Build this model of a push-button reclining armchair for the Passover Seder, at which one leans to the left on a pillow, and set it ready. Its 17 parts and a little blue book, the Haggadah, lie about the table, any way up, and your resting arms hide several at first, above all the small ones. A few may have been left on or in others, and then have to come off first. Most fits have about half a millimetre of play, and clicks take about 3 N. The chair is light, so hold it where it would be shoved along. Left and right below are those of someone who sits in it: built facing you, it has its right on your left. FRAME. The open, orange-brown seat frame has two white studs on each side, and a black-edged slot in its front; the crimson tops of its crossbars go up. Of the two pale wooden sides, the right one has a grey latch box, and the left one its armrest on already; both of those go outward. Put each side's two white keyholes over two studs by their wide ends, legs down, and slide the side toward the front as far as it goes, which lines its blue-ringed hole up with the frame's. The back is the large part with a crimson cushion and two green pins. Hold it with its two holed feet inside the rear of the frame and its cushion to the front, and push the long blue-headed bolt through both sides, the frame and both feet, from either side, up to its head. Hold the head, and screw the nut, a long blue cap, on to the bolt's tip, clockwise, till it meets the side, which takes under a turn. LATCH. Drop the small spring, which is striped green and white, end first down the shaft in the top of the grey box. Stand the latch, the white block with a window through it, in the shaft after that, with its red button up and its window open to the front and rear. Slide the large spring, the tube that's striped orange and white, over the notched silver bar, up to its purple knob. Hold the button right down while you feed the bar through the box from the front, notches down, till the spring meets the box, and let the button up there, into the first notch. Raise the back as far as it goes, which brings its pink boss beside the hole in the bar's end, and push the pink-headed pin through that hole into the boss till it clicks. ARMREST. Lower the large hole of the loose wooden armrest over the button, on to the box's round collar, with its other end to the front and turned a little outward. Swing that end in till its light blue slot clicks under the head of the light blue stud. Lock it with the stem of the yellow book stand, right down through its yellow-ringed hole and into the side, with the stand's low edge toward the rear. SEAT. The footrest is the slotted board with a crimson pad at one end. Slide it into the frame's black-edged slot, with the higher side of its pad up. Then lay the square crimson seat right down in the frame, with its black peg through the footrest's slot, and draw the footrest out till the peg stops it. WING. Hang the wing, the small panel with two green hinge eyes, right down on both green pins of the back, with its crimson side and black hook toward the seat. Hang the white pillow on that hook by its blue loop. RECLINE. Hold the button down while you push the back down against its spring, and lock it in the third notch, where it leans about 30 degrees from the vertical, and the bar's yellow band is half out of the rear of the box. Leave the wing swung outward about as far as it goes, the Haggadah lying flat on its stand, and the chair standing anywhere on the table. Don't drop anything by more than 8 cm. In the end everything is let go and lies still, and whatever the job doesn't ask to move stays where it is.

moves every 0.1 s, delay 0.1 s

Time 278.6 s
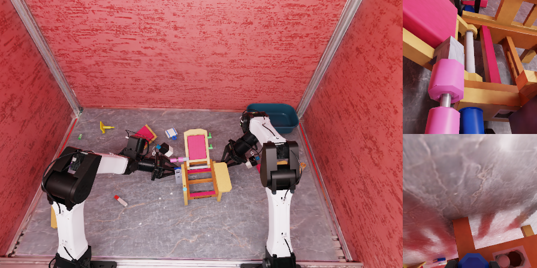C551 R526705374443578473513476404021 L481705368594535499508476403017

R501501495497500500500
R501500496
R500500497
R500500498
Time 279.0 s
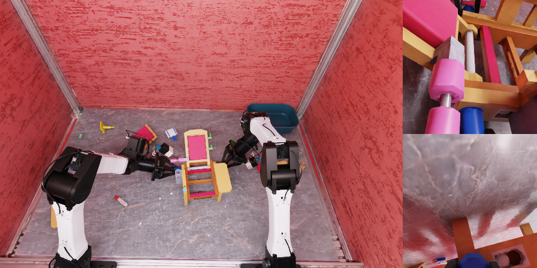C551 R527705373443577472512474404021 L481705368594535499508475403017

hold
L500499502
L500499502
R500500499500500500518 L500499502
R500500499500500500518 L500499502
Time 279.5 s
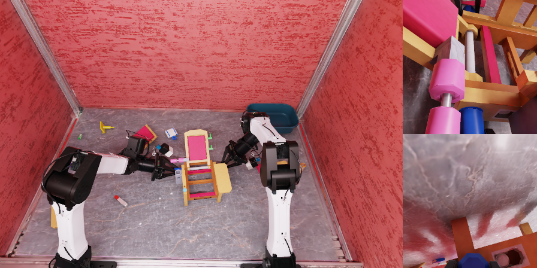C551 R527705373443577471512473405023 L481705367594535498508475404017

R499499501501500501512 L500499502
R498496505504500502500 L500499502
R498494506504500502500 L500499502
R498494506504501502500 L500499502
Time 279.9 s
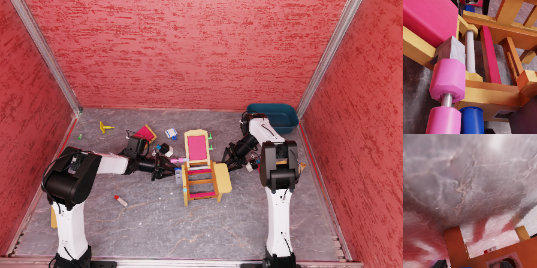C551 R527706371444577468512469406037 L481705367594535498508474404017

R502490508504501502505 L500499502
R505486509504501502505 L500499502
R508478510510501503510
R510472509515501503508
R512472506522501505506
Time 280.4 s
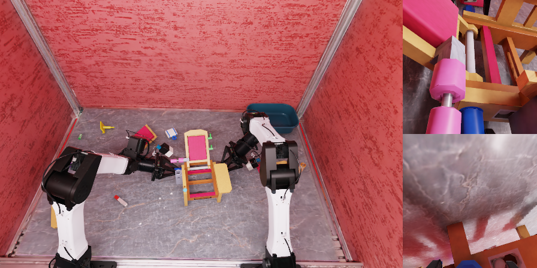C551 R527705372444577470513472405047 L481705367594535498508474404017

R510471507529501506500
R506478509533501507500
R502484513535500507500
R500490516536500507500
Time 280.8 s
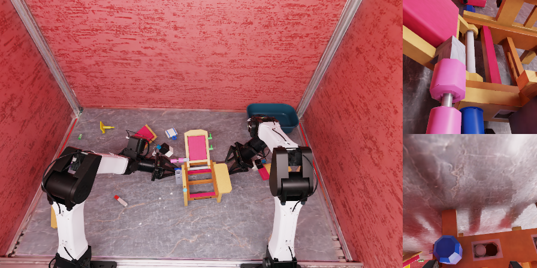C551 R531700368442580485513491401050 L481705367594535498508474404017

R500491519538500507500
R500489521539500508500
R500486523540500508500
R499484525541500508500
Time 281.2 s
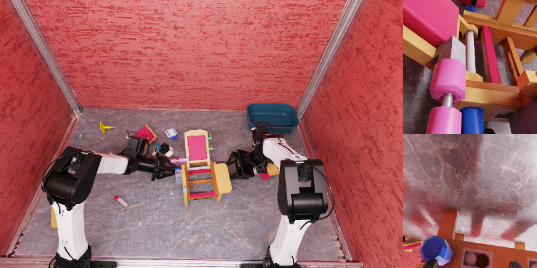C551 R531703365439579505513516402050 L481705367594535498508474404017

R499483525541500508500
R499481525541500508500
R499479525542500508500
R499477525542500508500
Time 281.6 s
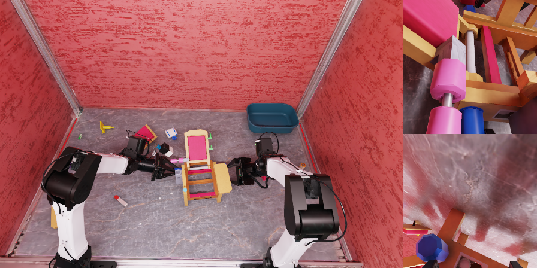C551 R531705364436573527512543411050 L481705367594535498508474404017

R499475525543500508500
R499473526543500508500
R500471525544500507500
R500468525545500507500
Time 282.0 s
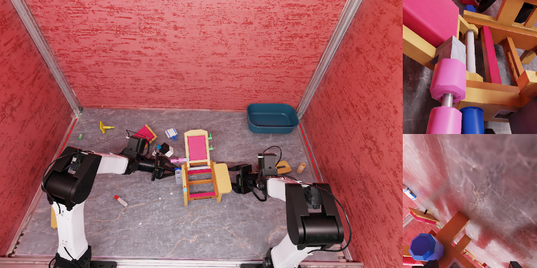C551 R531709363434562542510563423050 L481705367594535498508474404017

R500468524545500507500
R500470522545500508500
R500470519544500508500
R500464519538500506500
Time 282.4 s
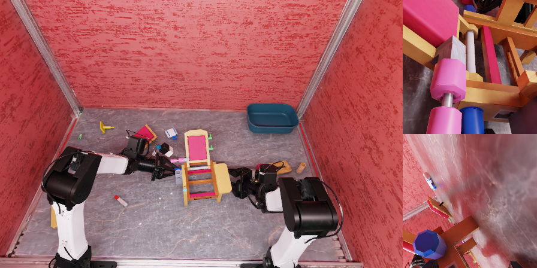C551 R531711365432543559507584447050 L481705367594535498508474404017

R501461517530500504500
R502464514522500503500
R502470511517500502500
R502476508513500502500
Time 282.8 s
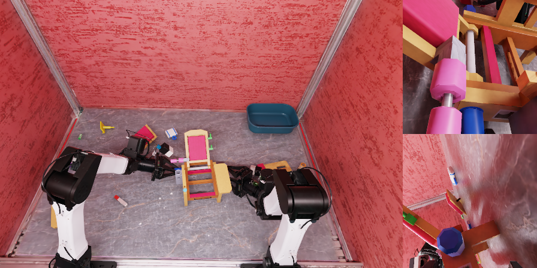C551 R531707368431529566505593464050 L481705367594535498508474404017

R502480506511500501500
R501483505509500501500
R500487504507500501500
R500490503505500501500
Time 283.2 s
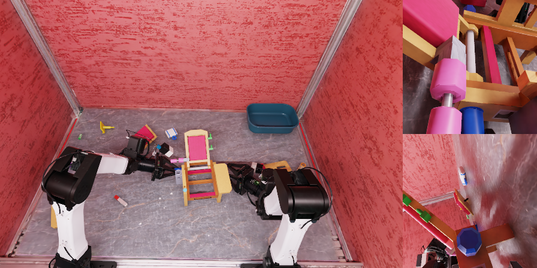C551 R531704369431524568504595470050 L481705367594535498508474404017

R500494502503500500500
R500497501
hold
hold
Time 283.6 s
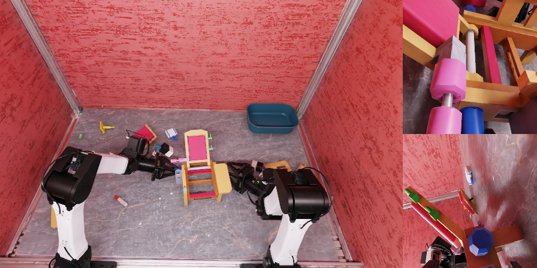C551 R531702370431522569504596473050 L481705367594535498508474404017

R496502504
R492505506
R492505507500499500500
R492507508
R493506508
R492505509
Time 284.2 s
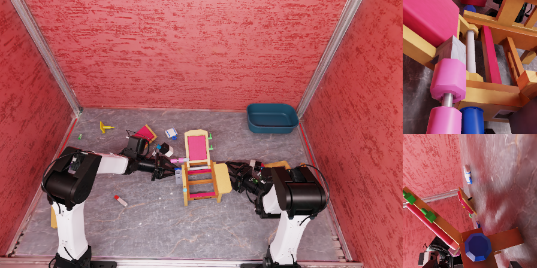C551 R529703371430522568504596473050 L481705367594535498508474404017

R494504507
R494504507
R494505508
R495506507
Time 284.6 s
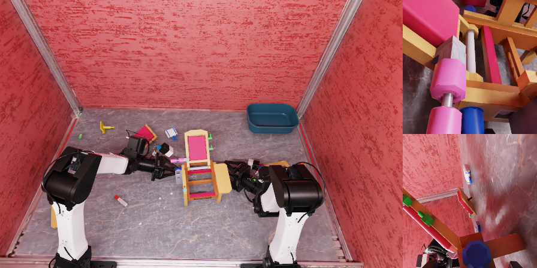C551 R528704372429521567504596473050 L481705367594535498508474404017

R496505506
R497504505
R497503505500502499464
R497503504500501499464
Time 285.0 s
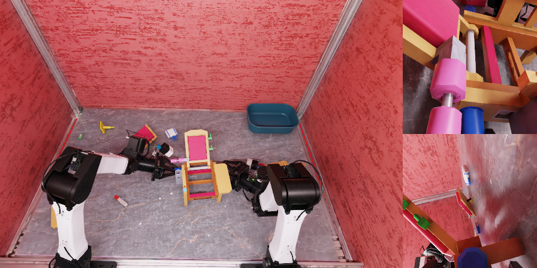C551 R527705373429522567504596473042 L481705367594535498508474404017

R498503504500501500481
R498503503500501500495
R498503503500501499495
R498503503500501499495
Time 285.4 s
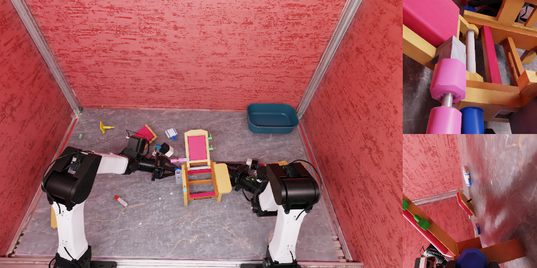C551 R527705373430521568504596474021 L481705368594535498508474404017

R498503503500501499505
R498503503
R498503502
R499503500
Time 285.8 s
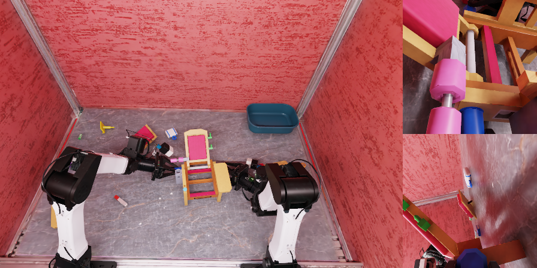C551 R527705374430521569504597475021 L481705368593536499509475404017

R499503499 L500500498
R499503499 L500500497
R499503499 L500500497
R499502499 L500500497
R499502498 L500500498
R499502498 L500500498
R500502498 L500500498
R500502498 L500500498
R500502498 L500500498
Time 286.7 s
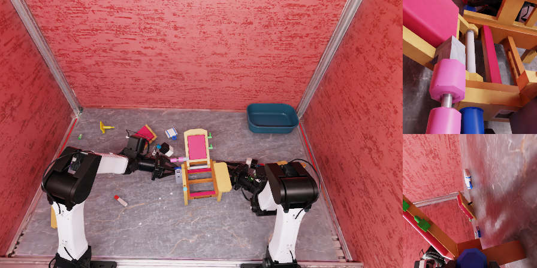C551 R527705375431521569504597475021 L481705368593536499509475404017

R499502498491499499500 L500500498
R499502498483499497500 L500500498
R499503498475499496500 L500500498
R499504497472499495500 L501500498
R500504497471500495500 L501500497
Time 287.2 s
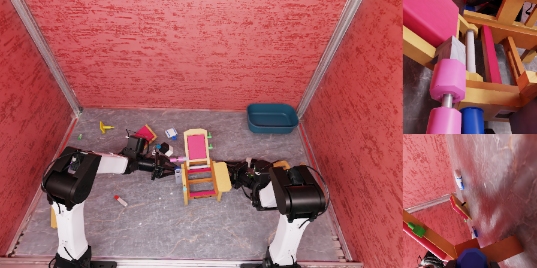C551 R526705375431532565506592461021 L480705369593536500509475404017

R500504495470500495500 L501500497
R501504494470500495500 L502500497
R501504493470500495500 L502500497
R502504492470500495500 L502500496
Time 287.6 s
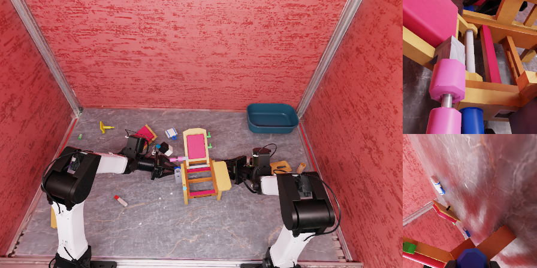C551 R526705376432551553509577437021 L480705369593536500510475404017

R502504491470501495500 L502500496
R502504491470501495500 L502500496
R502505491470501495500 L502500496
R502505491470501495500 L502500497
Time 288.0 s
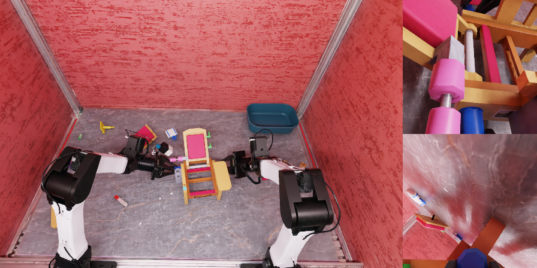C551 R526705375435567536512556418021 L480705369593536500510475404017

R502505490471501495500 L502500497
R503505490471501495500 L502500497
R502505490470501496500 L502500497
R502504489470501496500 L502500497
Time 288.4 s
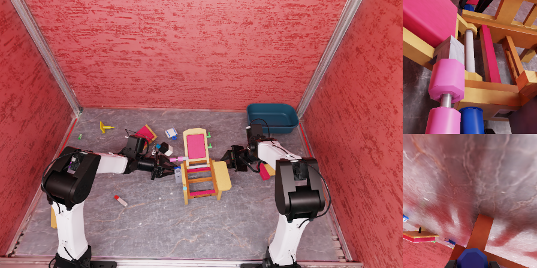C551 R526704375438576518514534407021 L480705369593536500510475404017

R502504489470501496500 L502500497
R502504488470502495500 L502500497
R502504488469502495500 L502500497
R502504488469502495500 L502500497
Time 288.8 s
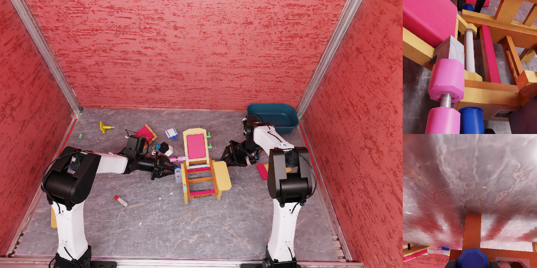C551 R526704375441580496515506401021 L480705369593536500510475404017

R502503487468502495500 L501500497
R502503487476503497500 L501500497
R502503487484503498500 L501500497
R502504488490503499500 L501500497
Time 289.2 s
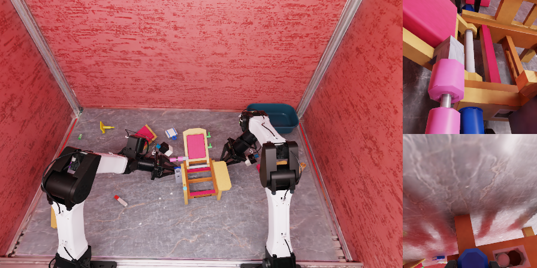C551 R526704375444579475515480403021 L480705369593536500509475404017

R501504490492503500500 L501500498
R501504492493503500500
R500504493493503501500
R500504493493503501500
